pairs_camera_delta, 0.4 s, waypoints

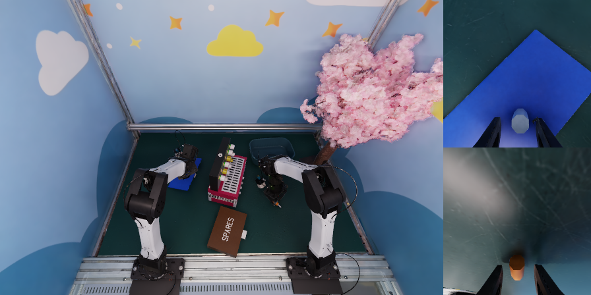R 265 261 944, 19 80 57, 76 -49 43, 35. L -188 123 1022, -17 20 96, 87 -42 24, 39. Camera 903, 1 -65 -76

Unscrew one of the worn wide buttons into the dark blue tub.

R: position x=-20 y=-30 z=-31 rotation rx=-1.9 ry=-3.1 rz=+12.5 grip=+1 | L: position x=+12 y=-10 z=-36 rotation rx=-1.9 ry=+5.9 rz=-5.5 grip=-1
